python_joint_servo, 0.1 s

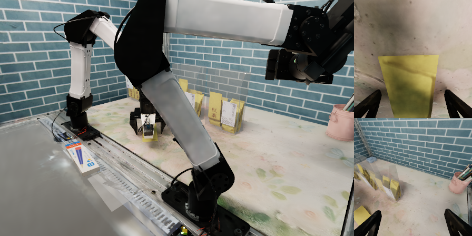R joints -40 60 54 -33 -65 -35, 288 -348 287, 83 48 -27, 50 -87 -2, 90. L joints -58 103 60 -52 -9 71, 170 79 16, 10 15 -98, -77 64 2, 92. Camera -292 -502 377, 67 63 -39, 68 -73 0
right.servo_j([-0.706, 1.044, 0.936, -0.578, -1.140, -0.618])
right.gripper.move(0.090)
left.servo_j([-1.013, 1.797, 1.055, -0.902, -0.161, 1.241])
left.gripper.move(0.092)

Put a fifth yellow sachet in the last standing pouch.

right.servo_j([-0.704, 1.046, 0.939, -0.575, -1.136, -0.619])
left.servo_j([-1.013, 1.797, 1.056, -0.901, -0.161, 1.246])
